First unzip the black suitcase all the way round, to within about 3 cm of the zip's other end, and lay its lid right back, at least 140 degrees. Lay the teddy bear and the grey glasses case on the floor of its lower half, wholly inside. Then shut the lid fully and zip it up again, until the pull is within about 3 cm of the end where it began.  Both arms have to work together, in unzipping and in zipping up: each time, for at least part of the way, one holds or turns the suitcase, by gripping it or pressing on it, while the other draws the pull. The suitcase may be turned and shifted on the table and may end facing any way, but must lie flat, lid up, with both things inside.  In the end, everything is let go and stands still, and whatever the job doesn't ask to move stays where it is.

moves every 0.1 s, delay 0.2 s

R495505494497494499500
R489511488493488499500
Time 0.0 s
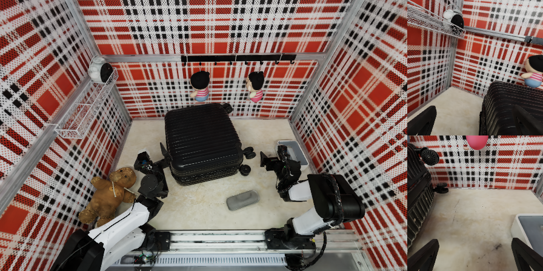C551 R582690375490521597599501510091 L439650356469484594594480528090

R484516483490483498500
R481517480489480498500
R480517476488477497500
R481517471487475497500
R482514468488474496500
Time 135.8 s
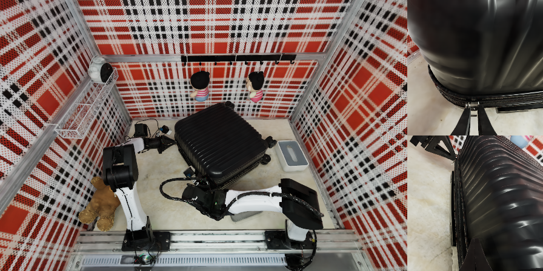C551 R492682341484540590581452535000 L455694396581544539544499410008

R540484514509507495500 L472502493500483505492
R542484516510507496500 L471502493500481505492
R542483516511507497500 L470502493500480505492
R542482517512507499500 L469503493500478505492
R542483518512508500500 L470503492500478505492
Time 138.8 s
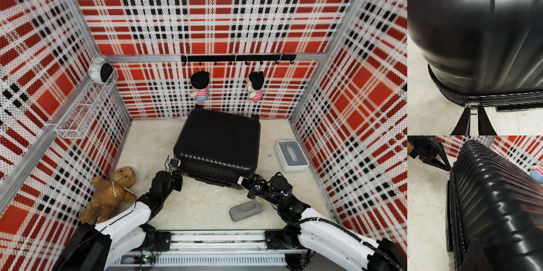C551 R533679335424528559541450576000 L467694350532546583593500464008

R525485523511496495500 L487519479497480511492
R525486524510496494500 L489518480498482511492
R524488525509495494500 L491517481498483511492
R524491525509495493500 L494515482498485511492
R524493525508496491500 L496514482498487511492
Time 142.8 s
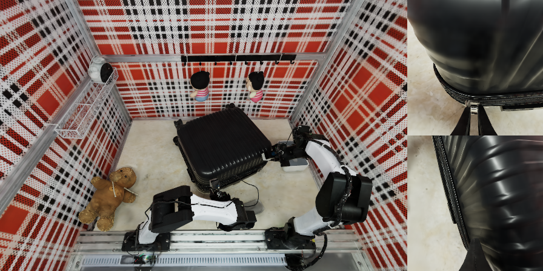C551 R568680357437575520486464592000 L503694326473548583595502530008

R497504501496500503500 L517499505502505499492
R496504501496500503500 L516499505502504499492
R497503501496500503500 L514499504502504500492
R497500501498500502500 L510499503502504500492
R497498502 L506499502502503500492
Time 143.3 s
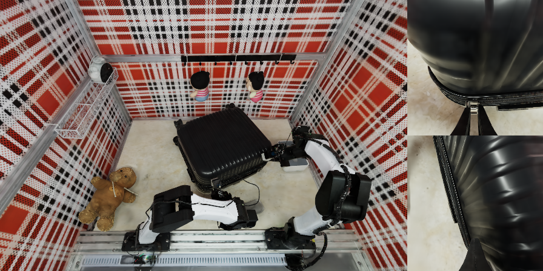C551 R568682357437576518486466593000 L506694327474549583596501529008

R498498502 L503499501
R498498502
R498498501
R498498501
R498498501
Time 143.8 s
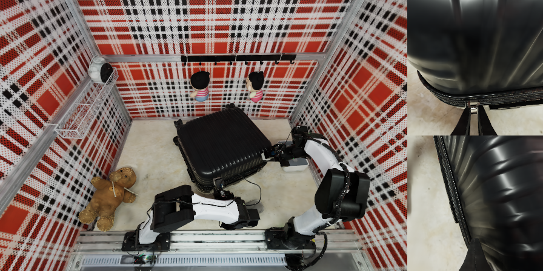C551 R568682357437576517487468594000 L508694327476548584596500527008

R498498501
R498498501
R498498501
R498498501 L498500499
R498498501 L498500499
R498498501 L498500499
R498498501
R498498501
R498498501
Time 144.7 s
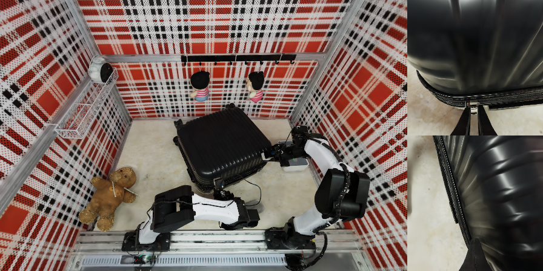C551 R568682357437576517487468594000 L508694327477547585596500526008

R498498501
R498498501
R498498501
R499498501 L499500500
R499498501 L500500500
R499498501 L500500500500500500514
R498498501 L500500500500500500509
R498498501 L500500500500500500506
R499498501 L498501502
R499498501 L497502504
R499498501 L497502503
R499498501 L498502502
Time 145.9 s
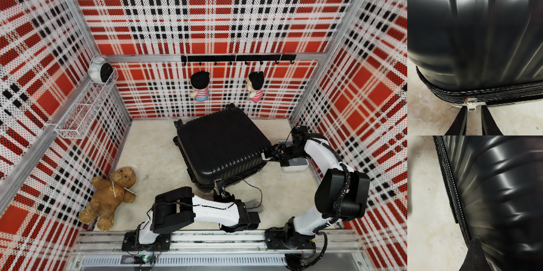C551 R568682357437576517487468594000 L509693326479546586597499525016

R498498501 L498502502
R499498501 L498502501
R499498501 L499502500
R499498501 L499502499
R499498501
R499498501
R499498501
R499498501
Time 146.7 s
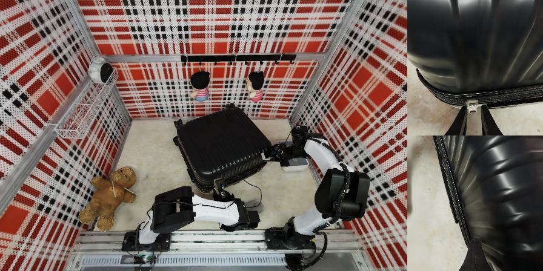C551 R568682357437576517487468594000 L508694327478547586597499525016

R499498501
R498498501
R499498501
R499498501 L499500502
R499498501 L499500504
R499498501 L499500503
R499498501 L501499502
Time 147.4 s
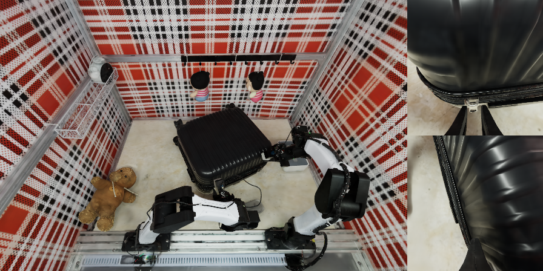C551 R568682357437576517487468594000 L508694327477547585597500526016

R498498501 L502499501
R499498501 L503499501
R499498501 L503499501
R499498501 L503499501
R499498501 L502498501
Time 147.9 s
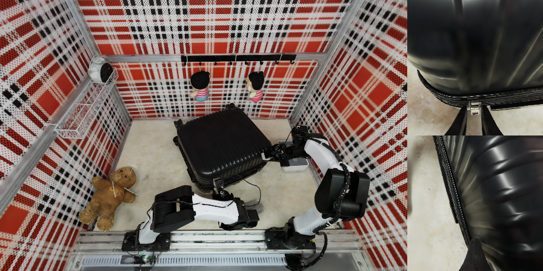C551 R568682357437576517487468594000 L508694327477547585597501526016

R498498501 L501498500
R499498501
R499498501
R499498501 L500498500
R499498501 L500498500
R499498501 L500498500
R498498501 L500498500
R498498501 L500498500
R499498501 L501498500
R499498501 L501498500
R499498501 L501498500
R499498501 L501498500
R499498501 L501498500
R499498501 L501498500
R499498501 L501498500
R499498501 L501498500
R499498501 L501498500
R499498501 L500498500
R498498501 L500498501500500499484
R499498501 L500498501500500500484
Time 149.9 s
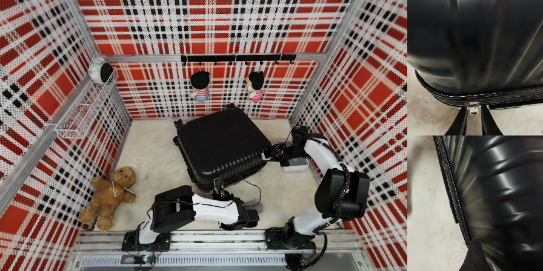C551 R568682357437576517487468594000 L508694327477547585597501526016

R499499501 L500499500500500500492
R499498501 L500499500500500500493
R499498501 L500499500500500500493
R499498501
R499498501
R499498501
R499498501
R499498501
R499498501
R499498501
R499498501
R501493487498504502500
R503487473494508503500
R504484466493510503500
R502483465492513501500
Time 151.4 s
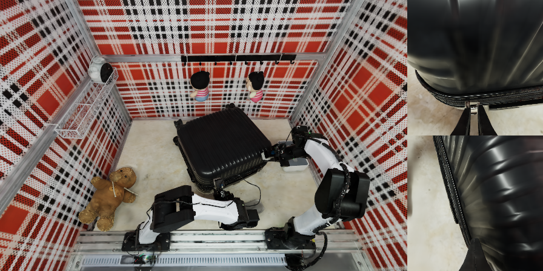C551 R567680357435574518490468594000 L508694327477547585597500526008

R502489466488515500500
R500494469485516500500
R500496471485517500500
R498496474485517499500
R496496477486517499500
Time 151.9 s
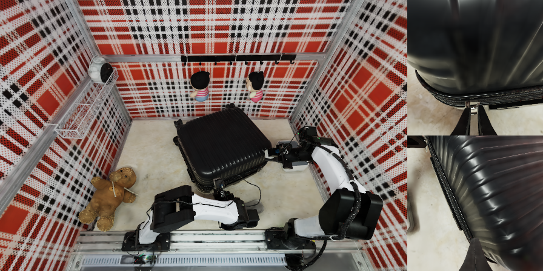C551 R566669351434569528506468594000 L508694327477547585597500526008

R495496482487517499500
R497497485488518498500
R493493492489523499500
R488488498490527499500
R484485507491531500500
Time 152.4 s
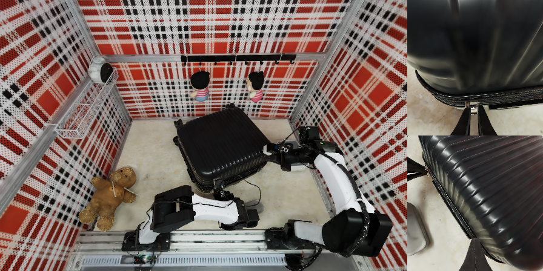C551 R560661347433567533523477594000 L508694327477547585597500526008

R485485516491534500500
R486486525493536501500
R487485531495538502500
R487488534497538503500
R486491537498539504500
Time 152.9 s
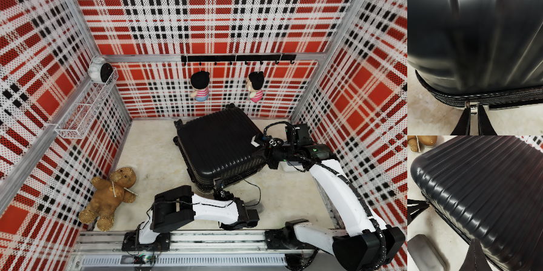C551 R545653349437565542546489588000 L508694327477548585597500526008

R485498540499538505500
R484501542501537506500
R497500536503531503500
R498505533504528502500
R496510531504525502500
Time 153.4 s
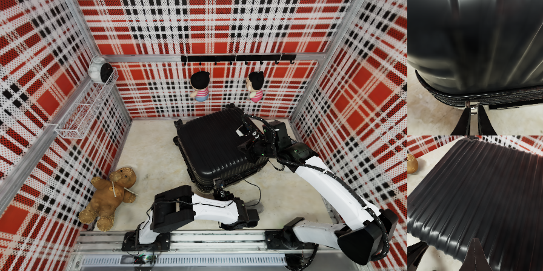C551 R531652357443563553569501572000 L508694327477548585597500526008

R494520525504520500500
R499529520503516497500
R510531515503513495500
R515527513504511494500
R518525509503510493500
